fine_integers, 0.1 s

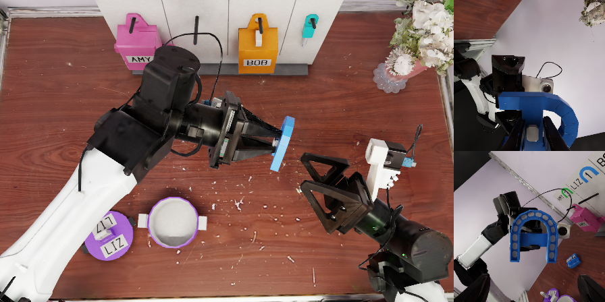R 263 -134 295, 55 80 23, 60 -18 -78, 89. L 308 -76 314, -18 -95 -24, 74 -29 61, 19. Camera 159 2 859, 24 -1 -97, -2 -100 1
26338,-13363,29494,-14121,-280,-10375,8942,30846,-7644,31413,17636,6527,-7534,1890

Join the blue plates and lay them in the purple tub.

27904,-11995,30452,-14188,-28,-10364,8990,30846,-7644,31413,17646,6525,-7554,0
